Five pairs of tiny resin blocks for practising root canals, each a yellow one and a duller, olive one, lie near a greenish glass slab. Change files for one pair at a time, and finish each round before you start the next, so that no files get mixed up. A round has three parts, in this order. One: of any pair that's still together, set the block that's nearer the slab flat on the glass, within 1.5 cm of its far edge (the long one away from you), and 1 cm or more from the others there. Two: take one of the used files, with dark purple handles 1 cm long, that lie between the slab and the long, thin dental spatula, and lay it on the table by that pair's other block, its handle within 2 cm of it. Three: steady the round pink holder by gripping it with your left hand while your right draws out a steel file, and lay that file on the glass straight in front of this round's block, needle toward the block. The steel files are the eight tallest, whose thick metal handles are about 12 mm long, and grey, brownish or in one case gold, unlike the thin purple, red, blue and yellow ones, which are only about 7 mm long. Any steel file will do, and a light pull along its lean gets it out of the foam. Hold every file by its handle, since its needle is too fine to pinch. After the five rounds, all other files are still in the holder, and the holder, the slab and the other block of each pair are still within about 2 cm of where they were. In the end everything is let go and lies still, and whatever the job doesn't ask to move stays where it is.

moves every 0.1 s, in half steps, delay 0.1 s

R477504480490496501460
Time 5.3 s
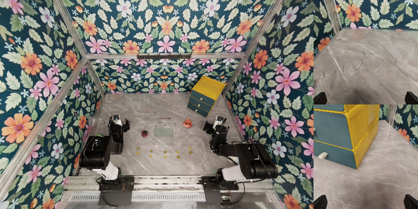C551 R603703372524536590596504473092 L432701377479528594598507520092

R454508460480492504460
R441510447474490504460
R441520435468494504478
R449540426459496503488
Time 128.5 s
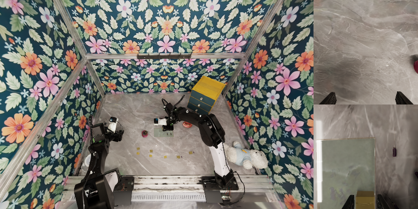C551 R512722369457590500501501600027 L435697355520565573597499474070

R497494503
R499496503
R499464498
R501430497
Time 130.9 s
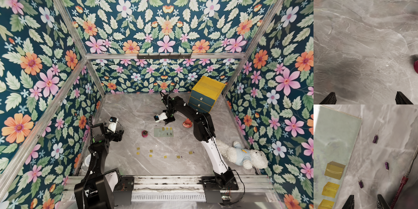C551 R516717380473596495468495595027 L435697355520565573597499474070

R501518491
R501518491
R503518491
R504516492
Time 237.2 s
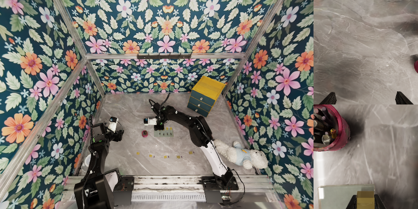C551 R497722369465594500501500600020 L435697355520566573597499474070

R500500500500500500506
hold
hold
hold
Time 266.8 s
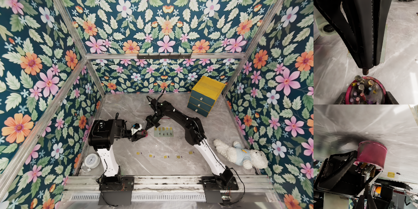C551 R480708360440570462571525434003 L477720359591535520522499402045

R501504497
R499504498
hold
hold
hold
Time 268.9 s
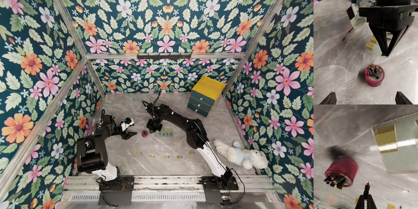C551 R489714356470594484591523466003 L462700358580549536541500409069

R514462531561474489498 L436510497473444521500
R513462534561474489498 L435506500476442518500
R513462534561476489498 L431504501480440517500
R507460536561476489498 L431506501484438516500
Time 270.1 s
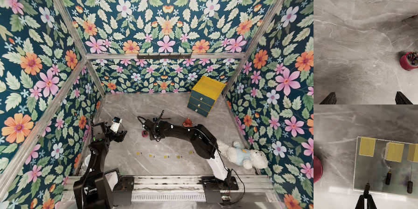C551 R499721354496593536599500513003 L441696354531564570592498461069

R482462542527496506498 L464506507499476504500
R486470536521500506498 L468506506499480504500
R492474528516500505498 L473506507500484506500
R493480525514500504498 L475504506500486506500
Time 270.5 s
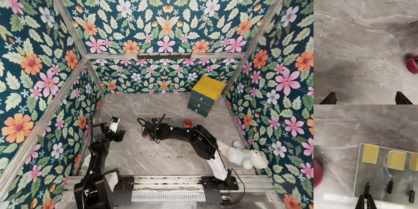C551 R498721356494590543599499516003 L438696354525565572595497469069

R495488523511500503498 L477504505500488506500
R497492522511502501498 L478504503500488506500
R498496521510502499498 L482504504499490504500
R498500521510502499498 L488504502499494503500
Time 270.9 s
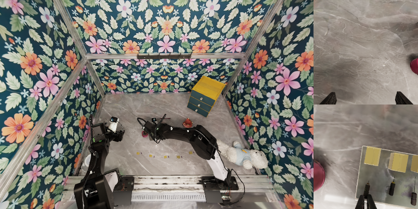C551 R497721357494590543599499516003 L437696354522565572596499472069

R498500521510502499498 L490502503
R497496522511502501498 L492502502
R497492522511502501498 L494502502
R498492520509502501498 L496502501
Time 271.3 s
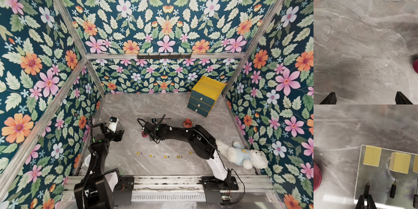C551 R497723357494590543599499516003 L436696355520566573597500474069

R498492520509502501498
R498492520509502501498
R498492520509502501498
R499492517508502499498
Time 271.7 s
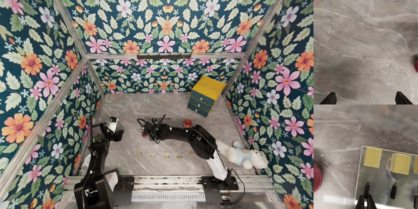C551 R497723357494590544599499516003 L435697355520566573597500474069

R498492513506500500498
R499492509
R497494505
R497494503
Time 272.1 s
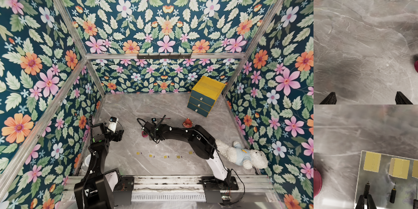C551 R497722358495588546599498515003 L435697355520566573597500474069

R498496501
R498496501
R498496501
R498496501
R498496501
R498496501
R498496501
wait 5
R499500498500500500522
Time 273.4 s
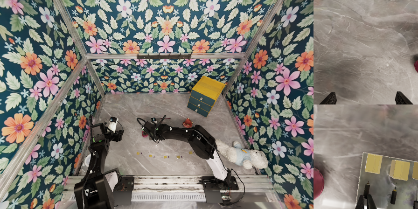C551 R496722359494588547599498516003 L435697355520566573597499474069

R499500498500500500522
R499500498500500500516
R502500499
hold
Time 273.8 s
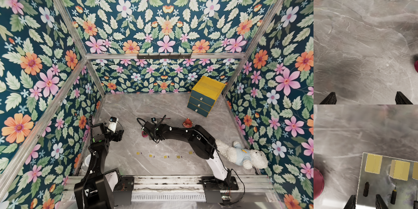C551 R496722359494588547599498516024 L435697355520566573597499474069

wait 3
R501470497
R503440497
R507400481497502499500
R508366466498506501500
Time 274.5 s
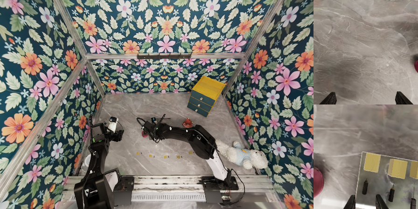C551 R497719359496589546599497516024 L435697355520566573597499474069

R522364430494512502500
R532384395491516499500
R540424382488518495500
R543450392487520494500
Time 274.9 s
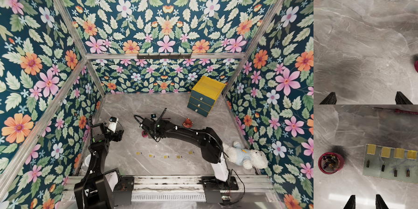C551 R497699347494589545599500513024 L435697355520566573597499474069

R543464411489520493500
R539474439492518494500
R535476447494516496500
R533476454496516495500
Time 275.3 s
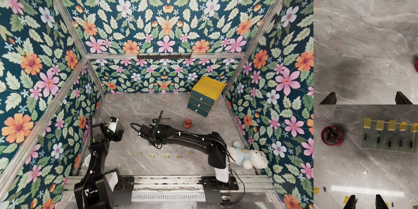C551 R499695336498591541600499507024 L435697355520566573597499474069

R530476455497514497500
R526476458497512497500
R525476467497510499500
R523478474499510498500
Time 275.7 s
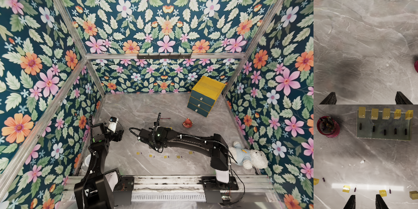C551 R501693331500592539600498504024 L435697355520566573597499474069

R520478477500508500500
R517480476499508498500
R517480476500506500500
R518478477500506500500
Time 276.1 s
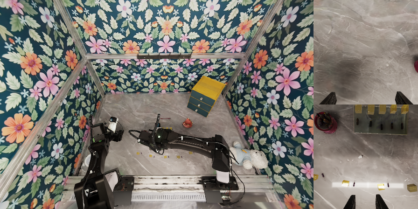C551 R502692327502592538600497501024 L435697355520566573597499474069

R516478484
R515482489
R514488491
R512490492
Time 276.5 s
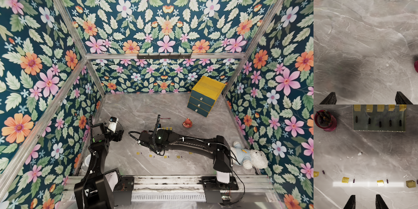C551 R503690326501592538600498500024 L435697355520566573597499474069

R512490492
R512490492
R511490494
R510492497
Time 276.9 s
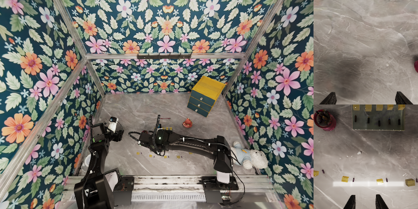C551 R503689325502592538600498500024 L435697355520566573597499474069

R506498500
R504502501
hold
hold
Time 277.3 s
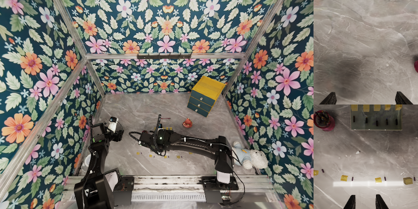C551 R504689325502592539600498499024 L435697355520566573597499474069

hold
hold
hold
hold
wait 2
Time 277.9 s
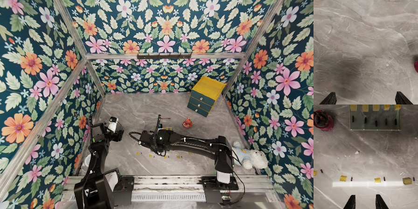C551 R505689325503592539600498499024 L435697355520566573597499474069

hold
hold
hold
hold
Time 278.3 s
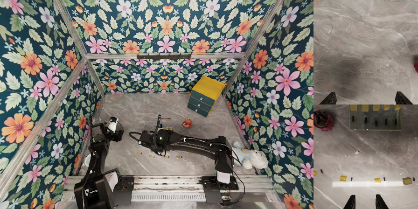C551 R505689325503592539600498499024 L435697355520566573597499474069

hold
